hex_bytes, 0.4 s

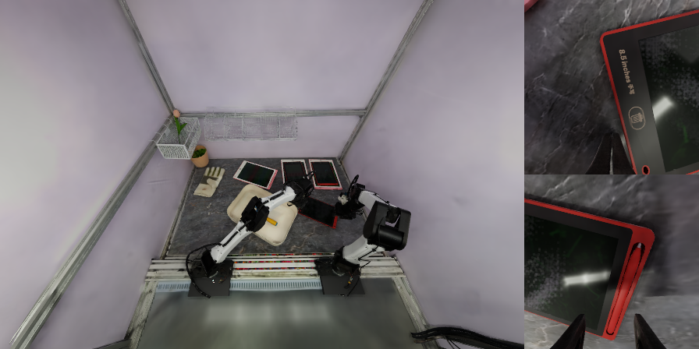R 435 841 369, -19 98 4, 95 19 -25, 44. L 227 864 456, 28 95 17, 75 -10 -65, 0. Camera 879, 0 78 63, 100 0 0

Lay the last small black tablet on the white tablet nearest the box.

80A8007FD7FE80A7F88478038117F57FC80A800FFF
